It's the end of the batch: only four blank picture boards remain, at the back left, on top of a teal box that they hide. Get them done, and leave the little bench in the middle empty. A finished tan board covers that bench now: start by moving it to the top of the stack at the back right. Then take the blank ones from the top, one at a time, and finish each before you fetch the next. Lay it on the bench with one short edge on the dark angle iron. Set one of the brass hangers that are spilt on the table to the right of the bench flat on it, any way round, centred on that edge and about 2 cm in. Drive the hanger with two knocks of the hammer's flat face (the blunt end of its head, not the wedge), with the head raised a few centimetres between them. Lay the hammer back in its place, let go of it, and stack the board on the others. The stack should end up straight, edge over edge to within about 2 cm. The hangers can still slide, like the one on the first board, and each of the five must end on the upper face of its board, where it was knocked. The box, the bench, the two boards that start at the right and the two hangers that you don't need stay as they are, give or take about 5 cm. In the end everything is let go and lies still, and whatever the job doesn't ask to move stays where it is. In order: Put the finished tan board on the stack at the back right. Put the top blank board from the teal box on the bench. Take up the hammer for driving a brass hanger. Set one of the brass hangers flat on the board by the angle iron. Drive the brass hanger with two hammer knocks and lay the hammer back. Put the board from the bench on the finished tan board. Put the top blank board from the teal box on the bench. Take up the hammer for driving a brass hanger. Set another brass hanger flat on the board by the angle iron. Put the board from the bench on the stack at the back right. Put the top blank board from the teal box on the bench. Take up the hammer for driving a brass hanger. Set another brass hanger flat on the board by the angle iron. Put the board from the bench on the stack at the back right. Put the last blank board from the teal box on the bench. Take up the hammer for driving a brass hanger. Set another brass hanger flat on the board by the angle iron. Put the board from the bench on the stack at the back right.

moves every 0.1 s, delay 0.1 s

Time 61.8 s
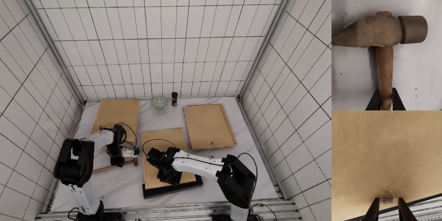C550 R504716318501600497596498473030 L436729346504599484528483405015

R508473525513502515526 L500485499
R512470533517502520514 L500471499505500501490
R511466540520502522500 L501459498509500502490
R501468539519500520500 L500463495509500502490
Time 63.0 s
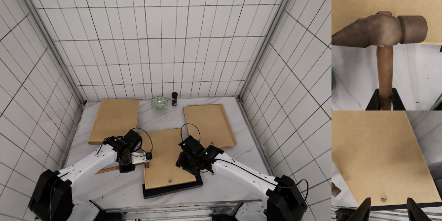C550 R518701334465590526587541472055 L455708335501599513521513403015

R505463534520499518500 L529495482514495504490
R508461538523499520500 L532493482518495503490
R508460542526499522500 L530493484522494504490
R503464535523498518500 L518495494518492503490
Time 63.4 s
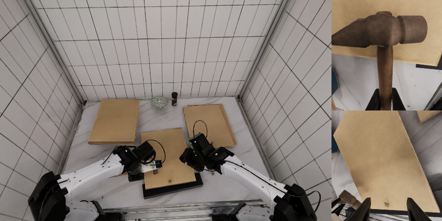C550 R523699339456583534580553473055 L466706327498597523517523404015

R502469536525497519500 L512496500521492503490
R503472540528497521500 L508496505525491503490
R508484542529498522500 L510496505529494505490
R511488545531499523500 L510498504529496505490
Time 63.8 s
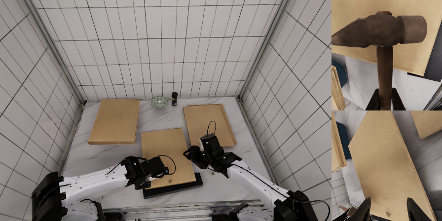C550 R528703346445571544569569476055 L473703322495591542516542411015

R502480541530497519500 L504499510525494504490
R499482540530496517500 L502498512525494503490
R499483541532497516500 L503497512525495503490
R502489539531498515500 L505497510525497503490
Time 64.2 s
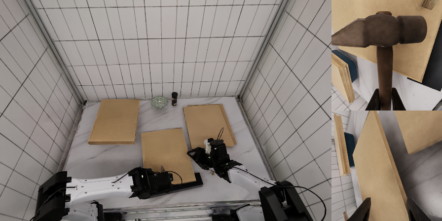C550 R531712351436557551557580483055 L475703321491582557514558420015

R503483534528499512500 L503498510521497502490
R500473534528499511500 L503496509524497502490
R499466535529499510500 L504494508526497503490
R501473531525499509500 L505495507526498504490
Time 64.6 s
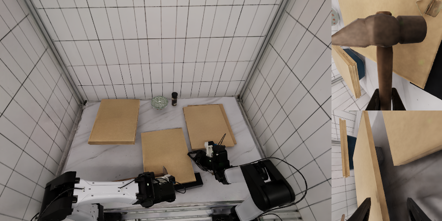C550 R532720355432549555551585488055 L477703321490574566513567427015

R502473524521500506500 L506493507529499504490
R501468521520500505500 L506488507531499503490
R501464520519500504500 L505487507528500502490
R501468518516500503500 L506485507527500502490
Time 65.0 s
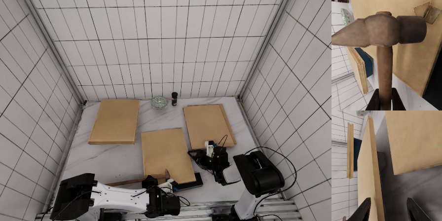C550 R532720357430541559547588495055 L480705319486559580508581442015

R502473516514500502500 L507482508527500501490
R502475516512500502500 L509482506529501502490
R502477515512500501500 L507484506525502502490
R500480512510500501500 L506484505523503502490
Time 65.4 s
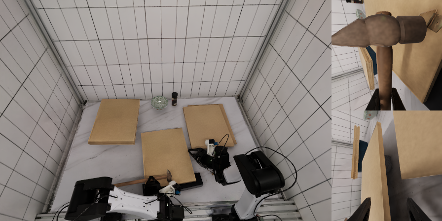C550 R533718359430537560546589498055 L481704319484547587508588453015

R499484510508499500500 L506482505523504502490
R499489506506499500500 L506483505520505502490
R500494503503500499500 L505486504516505503490
R500497501 L503487505513505503490
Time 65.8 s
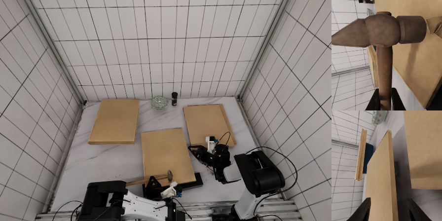C550 R532714361429532563545589505055 L482703319482536592508593465015

L503488505511505503490
L504490504510506504490
R501503499 L504491504510506504490
R501503499 L504492503509506504490
